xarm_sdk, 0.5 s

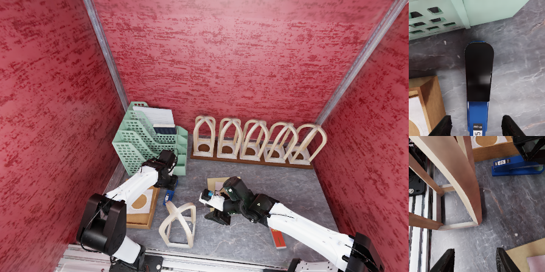R 181 34 163, 5 71 -70, 99 -13 -7, 39. L 317 241 85, 25 -3 -97, -11 -99 1, 48. Camera -78 53 872, 69 4 -72, 9 -100 3
right.set_servo_cartesian([181.3, 33.7, 162.7, -174.5, -45.1, 78.6])
right.set_gripper_position(378)
left.set_servo_cartesian([317.3, 240.9, 84.9, 179.6, -14.6, -6.2])
left.set_gripper_position(462)

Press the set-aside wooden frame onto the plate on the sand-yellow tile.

right.set_servo_cartesian([184.9, 58.2, 193.6, -179.8, -55.1, 79.9])
right.set_gripper_position(376)
left.set_servo_cartesian([317.4, 240.7, 85.0, 179.6, -14.6, -6.2])
left.set_gripper_position(464)
